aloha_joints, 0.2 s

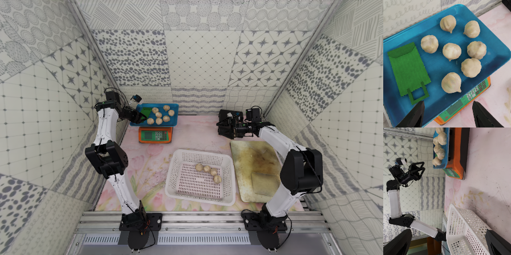R joints 6 104 82 -26 -65 36, 418 -109 219, 19 93 -32, 5 -34 -94, 92. L joints 17 124 128 -65 33 43, 518 369 221, 55 -41 -73, -58 -81 1, 63. Camera -46 60 799, 63 0 -77, 0 -100 0
[0.288, 2.166, 2.241, -1.127, 0.568, 0.758, 0.67, 0.099, 1.823, 1.435, -0.462, -1.130, 0.632, 0.99]

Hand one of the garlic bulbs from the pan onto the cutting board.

[0.272, 2.189, 2.237, -1.126, 0.511, 0.758, 0.66, 0.099, 1.823, 1.435, -0.462, -1.130, 0.632, 1.00]
